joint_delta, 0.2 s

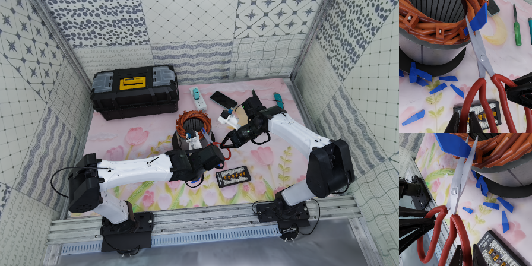R joints 19 82 60 -51 -46 -10, 233 -91 171, -6 75 -66, 57 -51 -64, 9. L joints -75 85 62 -34 -35 -75, 195 -18 170, 64 -28 -71, 6 -91 41, 10. Camera -192 20 930, 54 -2 -84, -7 -100 -2

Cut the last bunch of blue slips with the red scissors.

R532481489520478537491 L499509526540497455490
